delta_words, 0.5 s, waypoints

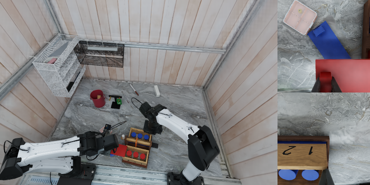R 92 778 327, 0 100 1, 97 0 -22, 0. L -173 771 244, 4 93 36, 98 4 -21, 16. Camera 880, 1 77 64, 100 -2 0

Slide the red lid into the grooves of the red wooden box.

R down 10 near 4 tipaway 0 L right 14 down 4 near 4 tipaway 1 close 16
